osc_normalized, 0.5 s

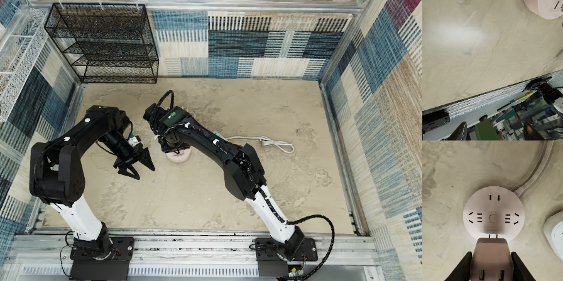R 342 74 98, 22 6 -97, 25 -97 0, 39. L 231 175 117, -42 -54 -73, 31 -84 44, 60. Camera -94 -49 938, 48 0 -88, 0 -100 1

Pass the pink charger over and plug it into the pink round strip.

[-0.007, -0.004, -0.084, -0.030, 0.024, 0.004, 1.00, 0.000, 0.000, 0.000, 0.000, 0.000, 0.000, -0.33]
